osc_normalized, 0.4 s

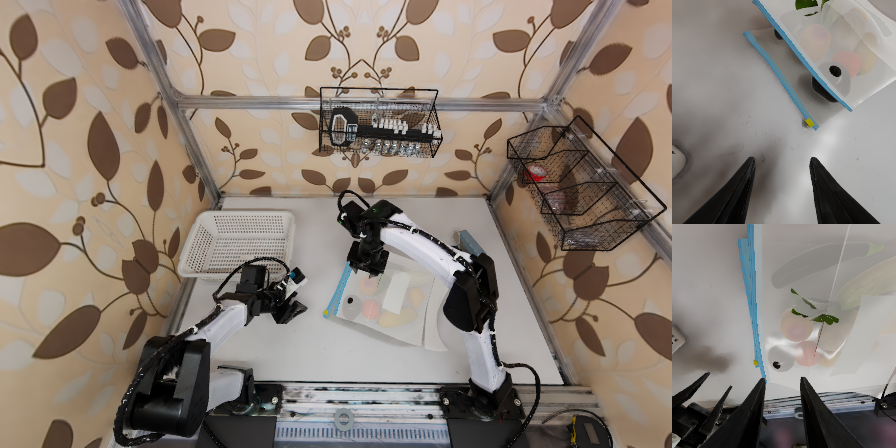R 303 -11 148, 0 7 -100, -33 -94 -6, 35. L 245 181 69, 34 -61 -71, -81 -57 11, 55. Camera -123 62 889, 63 1 -78, 1 -100 0

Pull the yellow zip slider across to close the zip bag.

[-0.095, -0.249, 0.114, 0.059, -0.015, 0.014, 0.04, 0.000, 0.000, 0.000, 0.000, 0.000, 0.000, -0.20]
